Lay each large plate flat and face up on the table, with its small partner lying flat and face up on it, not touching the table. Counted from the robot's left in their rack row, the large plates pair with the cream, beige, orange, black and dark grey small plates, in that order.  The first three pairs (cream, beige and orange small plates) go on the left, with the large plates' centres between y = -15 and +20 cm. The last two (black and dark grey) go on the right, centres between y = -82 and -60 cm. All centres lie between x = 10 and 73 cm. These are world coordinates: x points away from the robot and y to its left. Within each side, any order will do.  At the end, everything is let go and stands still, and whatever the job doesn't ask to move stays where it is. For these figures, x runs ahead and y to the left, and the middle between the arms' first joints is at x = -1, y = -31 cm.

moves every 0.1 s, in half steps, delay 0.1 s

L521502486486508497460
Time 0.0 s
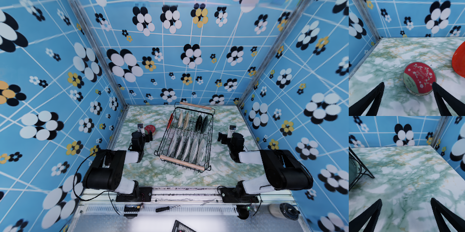C551 R599686357514547587599498485093 L442680360492540591600504507094

L539502473472516494460
L567470468465528488460
L590442466467538485476
L599434458463544485486
L601444442456544486500
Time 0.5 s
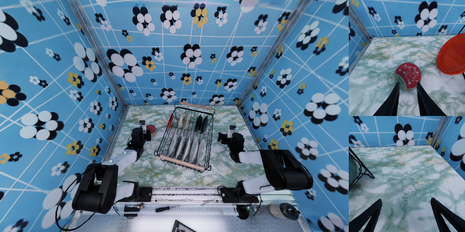C551 R599686357514547587599498485093 L453668358508549587600498491032

L598454425447542488500
L598458414444540491500
L593462402441534496500
L586464394439530499500
L573480392442522503500
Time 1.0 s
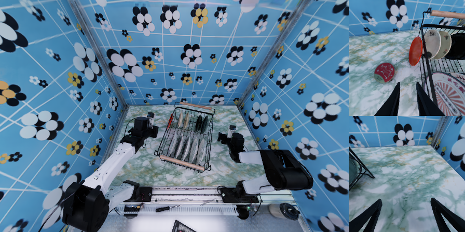C551 R599686357514547587599498485093 L473652349531566568594488468032

L559494393443514506500
L545512402445510509500
L545524411449508511500
L549524420459508510500
L549524429464506508500
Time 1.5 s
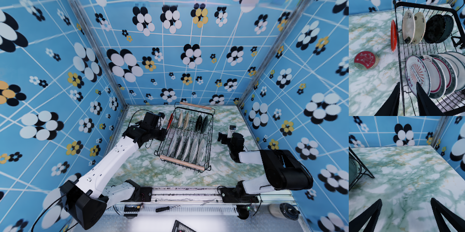C551 R599686357514547587599498485093 L488648334537582544590481461032

L529520450474502507500
L520520463477500508500
L515524467482502509500
L520524467482504509500
L517524468485504508500
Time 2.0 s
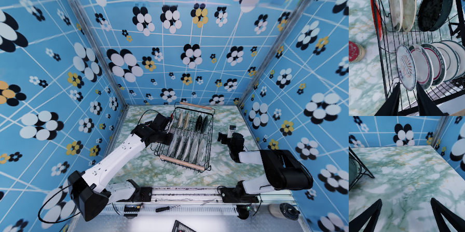C551 R599686357514547587599498485093 L494651327536587533589478460032

L511518474487502507500
L509514480488502505500
L508514481490502506500
L508514481490502506500
L509514478490502506500
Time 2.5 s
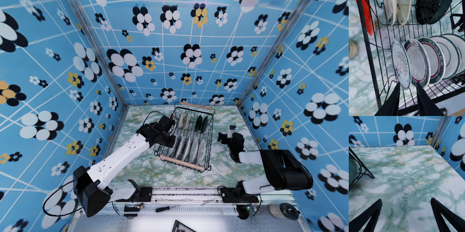C551 R599686357514547587599498485093 L497654324535590527589478459032

L508512481490502506500
L503508486491502504500
L497506489493500505500
L495506488494500503500
L497504489494500503500
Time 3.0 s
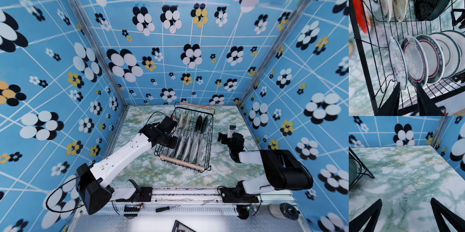C551 R599686357514547587599498485093 L499655322534591525589478459032

L497504489495500504500
L498504490
L498504492
L497504496
hold
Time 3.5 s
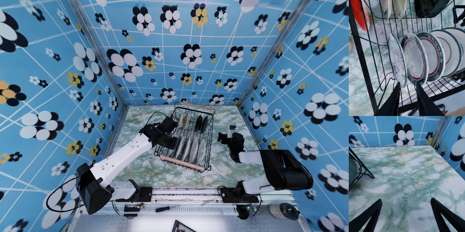C551 R599686357514547587599498485093 L498655321533592523589479459032

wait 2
L514518516503504495500
L530536529507510488500
L528548528505506491500
L520552522503504495500
L509530514502502496500
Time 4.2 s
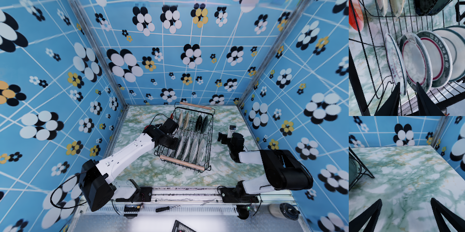C551 R599686357514547587599498485093 L501661322534592522588478458032

L502516505501502498500
L499506502501502498493
L499504502501502498493
L497502501501502498490
L497500501501502498493
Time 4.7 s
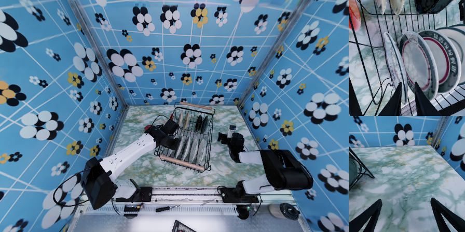C551 R599686357514547587599498485093 L501663323534592521588478458022

L497498501501502498478
L498496499501502498481
L502496496498504495494
L502496496499504493500
L496486498496508478500
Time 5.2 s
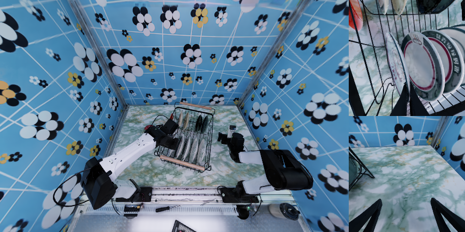C551 R599686357514547587599498485093 L501663323533592522589478459005

L492476498493514462500
L483472498490516447496
L482470495491520441496
L482476495494512460496
L484480496498504483496
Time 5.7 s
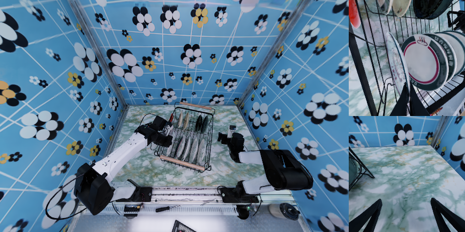C551 R599686357514547587599498485093 L494661325552584515582457462005

L493464492500502496496
L494446486498502499496
L496424482
L498412487502502496496
L505394507511504492496
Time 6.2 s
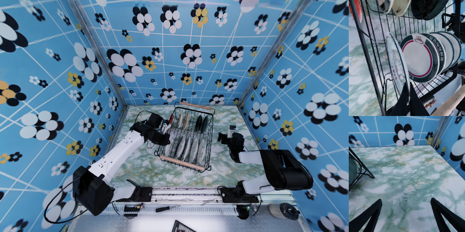C551 R599686357514547587599498485093 L493654324552585512582456463005

L513380523521506491496
L519368542532510487496
L519364553539512487496
L516370560542514488496
L514374564548516491496
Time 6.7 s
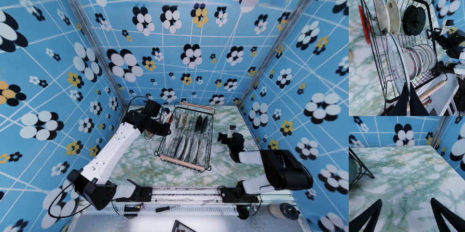C551 R599686357514547587599498485093 L496630331556579523578458454005

L503394572548516498496
L496412577552514505496
L482438585550514513496
L475456593549514519496
L466476598542510522496
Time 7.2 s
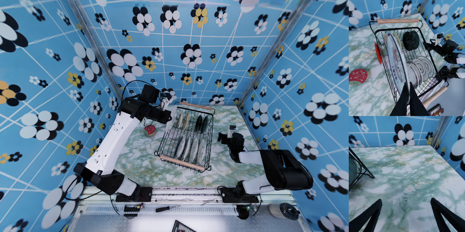C551 R599686357514547587599498485093 L495618343555576535576471443005

L464490598539506525496
L465494588537504524496
L461500586534504525496
L460500588536504526496
L459500594538502527496
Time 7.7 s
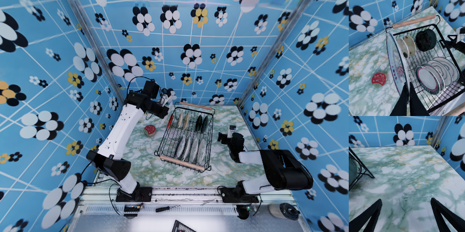C551 R599686357514547587599498485093 L488626357540582540579491439005

L457502597537502529496
L458504600538500531496
L457506599538500531496
L455508598537498533496
L452510599537498533496
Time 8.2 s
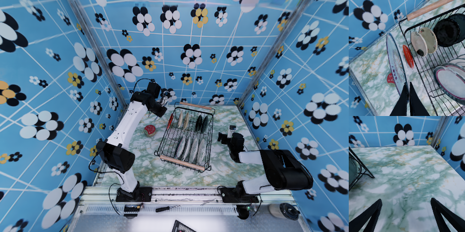C551 R599686357514547587599498485093 L480635369522586545578512439005

L451518596532498533496
L451526596530496537496
L449526595530494537496
L449522593530494537496
L447522592530494537496
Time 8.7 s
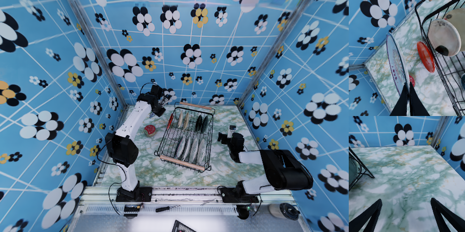C551 R599686357514547587599498485093 L473647380503587549574531440005

L445522591532492537496
L447520587530492537496
L457502572529494527496
L464494564527494521496
L466490556526494519496
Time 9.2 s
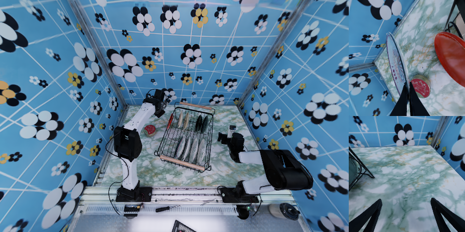C551 R599686357514547587599498485093 L467658389487585552567546442005

L467490555525494518496
L468496551521494516496
L470494548520494513496
L470488543520492513496
L474484541521494511496
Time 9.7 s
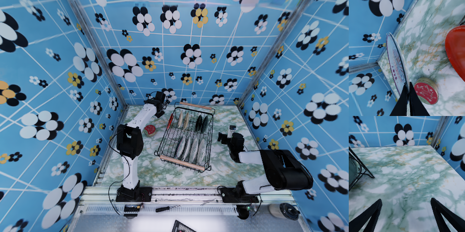C551 R599686357514547587599498485093 L465663393481583553564551443005

L474482541521494511496
L474482541519494510496
L475484539519494510496
L476478537520494509496
L477470535521494507496
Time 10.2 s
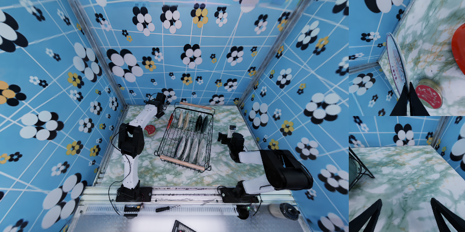C551 R599686357514547587599498485093 L464666394477582552562554443005

L479466532522494505496
L479466532520494504496
L480466530520494504496
L478466529520494504496
L481468526519494503496
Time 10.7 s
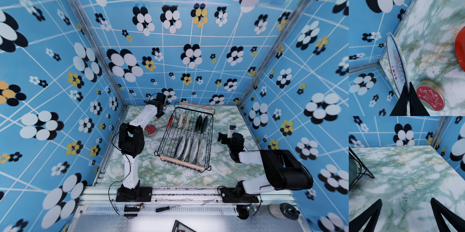C551 R599686357514547587599498485093 L462666395476580554562556445005

L489472521515496501496
L497474514512498499496
L504478509509500500496
L504482505
L504486500
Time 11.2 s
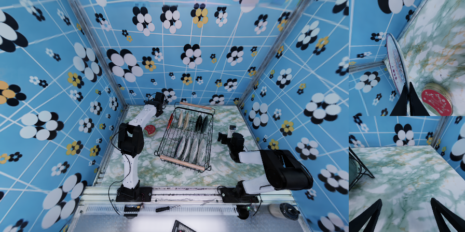C551 R599686357514547587599498485093 L460664398473577558562560450005

L505488498
L505488498
L504490497
L501490498
L501490498
L499490497
L501494498
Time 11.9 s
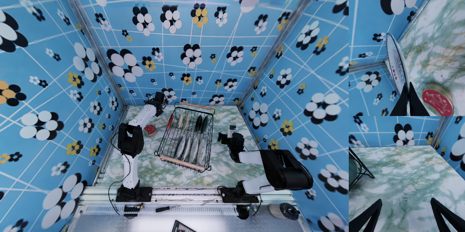C551 R599686357514547587599498485093 L460663398473576559562560450005

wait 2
L501504498
L501504498
L500504500
L501504498
L501504498
L501504498
L501504498
L500504500
L483518518503498511496
L468534539511496522496
L461540547514496525496
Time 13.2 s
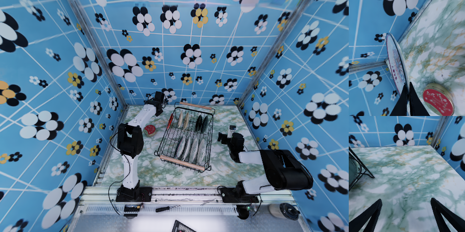C551 R599686357514547587599498485093 L459661399471574561561563452005

L458566554512496529496
L452588556506494531496
L453588550504492527496
L450590548505492530496
L447586549506492531496
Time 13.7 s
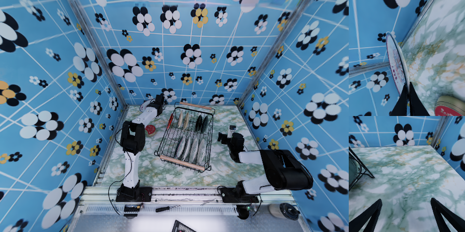C551 R599686357514547587599498485093 L453671407460566563550574455005

L452570547510492528496
L450576548510492528496
L445580548509490530496
L451572542508492527496
L464572526505492516496
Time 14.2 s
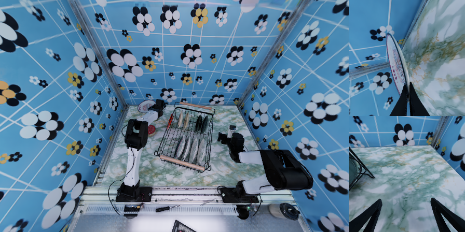C551 R599686357514547587599498485093 L446683414448556564538583458005

L480562517503494506496
L490546510505496503496
L492546507504496502496
L491554504
L490564502
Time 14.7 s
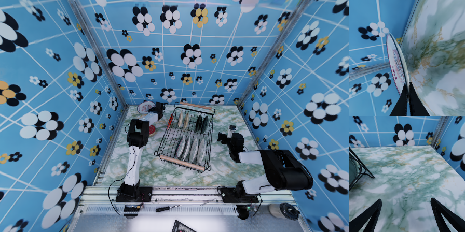C551 R599686357514547587599498485093 L445687416447554565537584460005

L489566499
L489560494496496503496
L488546496496496503519
L488536498499496502519
L488534498497496501514
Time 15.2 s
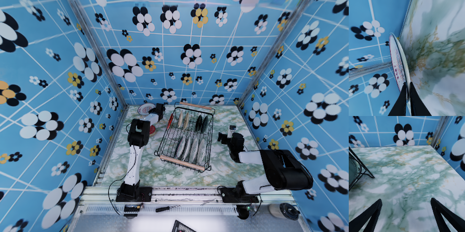C551 R599686357514547587599498485093 L444690416446553565536585461022

L490538497493498501500
L498538487493498501500
L504536480496496500500
L518530462496496500500
L525524448494494499500
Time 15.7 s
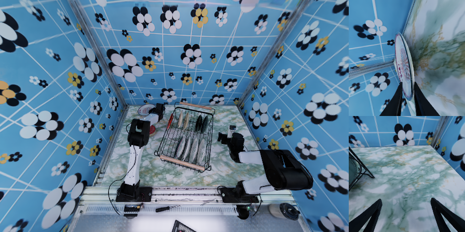C551 R599686357514547587599498485093 L444691414444553564536585461022

L541500436492498489510
L547474432491502479510
L541454422488502471505
L537458413482502466500
L541472397475502462500
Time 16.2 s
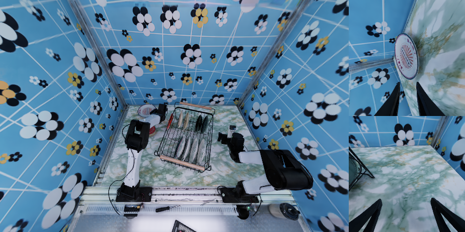C551 R599686357514547587599498485093 L451679404449556565543582463032

L547486385468502458500
L553492374464502454500
L556490369463500451500
L556490364462498448500
L557492363462498448500
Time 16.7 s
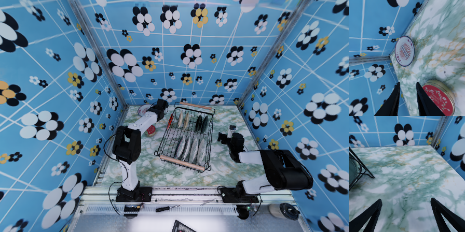C551 R599686357514547587599498485093 L460661388467569564562567460032

L559498359460496447500
L561502356457496448500
L560514366457496452500
L556522373457496457500
L551530387459496462500
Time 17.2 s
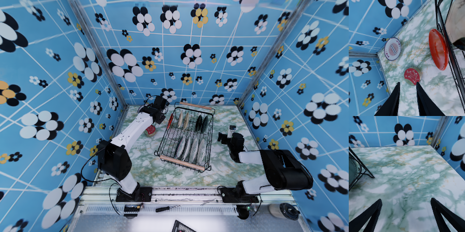C551 R599686357514547587599498485093 L471648368490580559579543456032

L552532389458494464500
L554532390460494465500
L553532392460494465500
L554534393461496468500
L556536394461496468500
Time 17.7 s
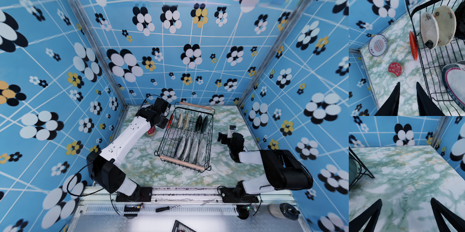C551 R599686357514547587599498485093 L481643353507585552587520455032

L557540397460496470500
L559544398459494471500
L560548400458494473500
L560550403457494475500
L560556403458496478500
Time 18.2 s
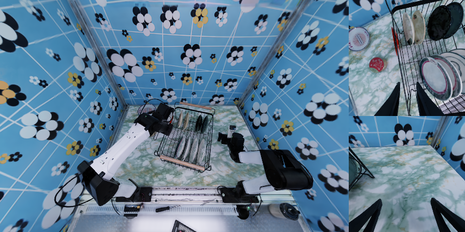C551 R599686357514547587599498485093 L492642339523586544589499455032

L560558407459496478500
L558558413460496481500
L543548437467496485500
L537546447470498489500
L531546451472500492500
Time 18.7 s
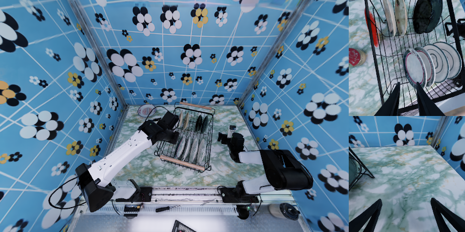C551 R599686357514547587599498485093 L501646327533588535589483457032

L531548451473502495500
L527548453474504498500
L522546459476502499500
L518544462475502500500
L515544463477502501500
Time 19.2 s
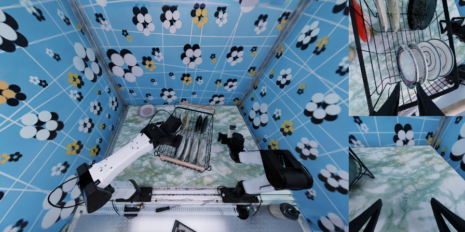C551 R599686357514547587599498485093 L506648322537588531588478457032

L515542463477504501500
L515544463477504501500
L512544465477504501500
L507540470478504502500
L505538473480504503500
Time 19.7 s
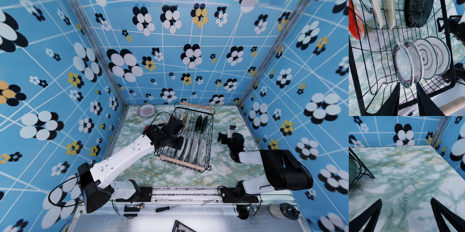C551 R599686357514547587599498485093 L508649320539588529587475458032

L504536475482502504500
L504536475482504504500
L502538474481504506500
L500534479484502505500
L499528484486502506500
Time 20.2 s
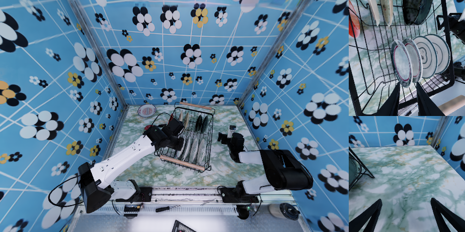C551 R599686357514547587599498485093 L509651318540588525586473458032

L497524489490502506500
L498518492493500505500
L496508495
L496502498
hold
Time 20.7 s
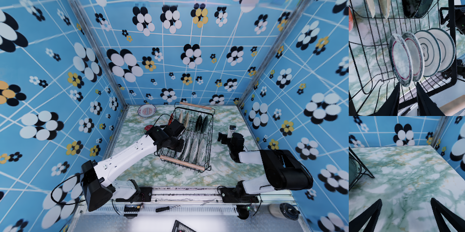C551 R599686357514547587599498485093 L509653316538590521587473458032

hold
hold
hold
L503502504506500514500
L502506505509498530500
L524520515511500522500
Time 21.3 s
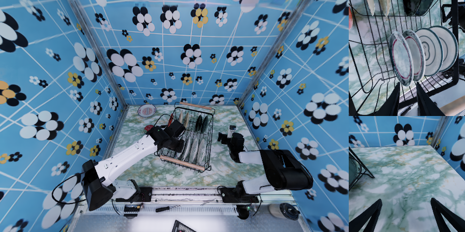C551 R599686357514547587599498485093 L509655315533592520588478457032

L539532530512500507500
L531538530511498497500
L532540529508500493500
L516526517506498497494
L505510512505498498494
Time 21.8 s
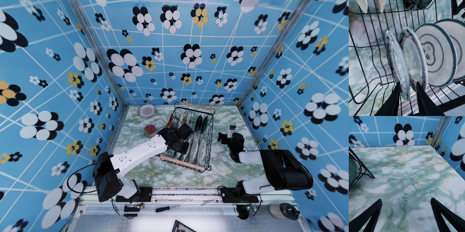C551 R599686357514547587599498485093 L514662317529593521588483456031

L500498509505498498493
L499494506
L501490507505498498492
L502490505505498498494
L502486505505498498480
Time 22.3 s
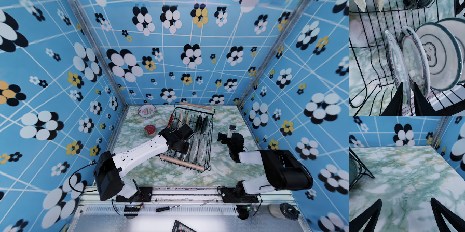C551 R599686357514547587599498485093 L514664317529594521588483456018

L503484504505498498483
L505484503503500495494
L511484501499502488494
L498474504494506472494
L487462507492510455494
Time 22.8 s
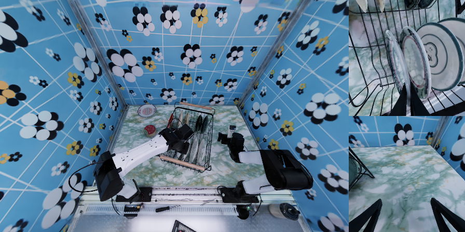C551 R599686357514547587599498485093 L514664318528594521589483457007

L476456507490512442494
L473454504491516436495
L485456499492514451495
L488458496495510466495
L493446492497506485495
